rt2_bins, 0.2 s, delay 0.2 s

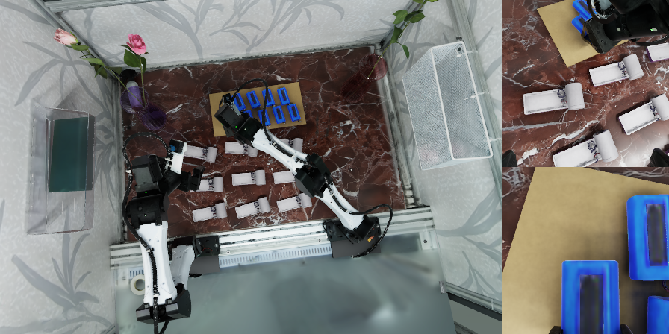R 473 101 40, 51 16 -85, 27 -96 -2, 37. L 276 251 243, 53 -38 -76, -43 -89 15, 92. Camera 108 72 1103, 16 -2 -99, -11 -99 0

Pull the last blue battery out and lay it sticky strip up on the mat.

0 128 128 125 127 128 128 255 125 131 128 131 131 130 4
